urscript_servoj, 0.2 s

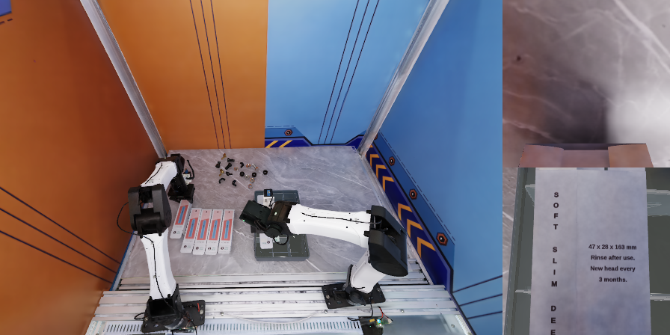R joints 59 95 71 -50 30 59, 250 -48 128, 56 -6 -83, -7 -100 2, 94. L joints 1 132 110 -69 1 9, 438 310 39, -3 -1 -100, -14 -99 1, 48. Camera -123 35 847, 67 -4 -74, -10 -99 -3
servoj([1.0381, 1.6495, 1.2379, -0.8687, 0.5271, 1.0216]) # right
rq_move(5) # right
servoj([0.0100, 2.3059, 1.9129, -1.1961, 0.0201, 0.1561]) # left
rq_move(128) # left

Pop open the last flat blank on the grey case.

rq_move(3) # right
servoj([0.0004, 2.3208, 1.8937, -1.2052, 0.0162, 0.1399]) # left
rq_move(159) # left
